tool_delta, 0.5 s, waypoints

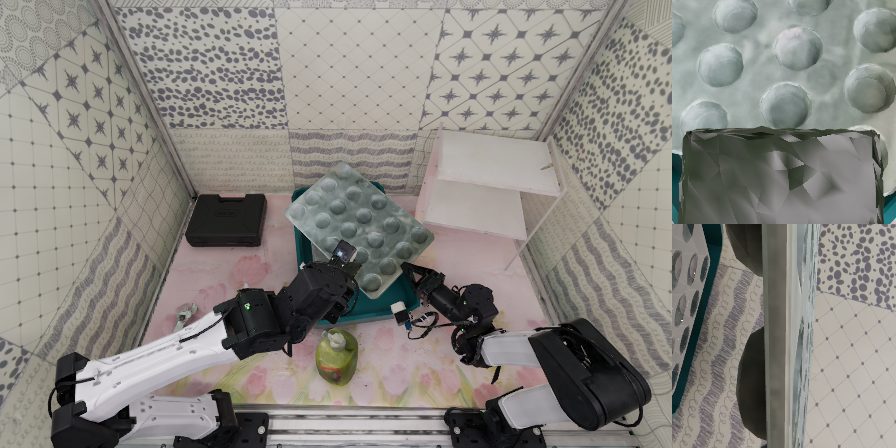R 176 702 439, -67 0 75, -18 -97 -17, 5. L 3 585 344, 37 53 76, 83 19 -53, 51. Camera 884, 0 77 64, 100 0 0

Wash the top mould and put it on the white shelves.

R509533471478518487495 L515501515500506496496
